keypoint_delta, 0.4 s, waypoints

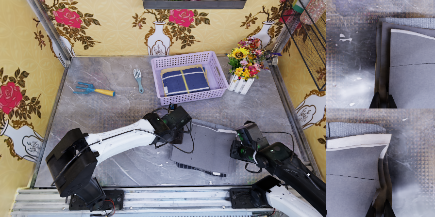R 285 782 263, -6 92 39, 96 16 -21, 10. L 33 754 317, 23 92 31, 96 -16 -21, 9. Camera 839, -1 86 51, 100 1 0

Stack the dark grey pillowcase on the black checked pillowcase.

R498512502475496501511504493 L500506499520497493485504501
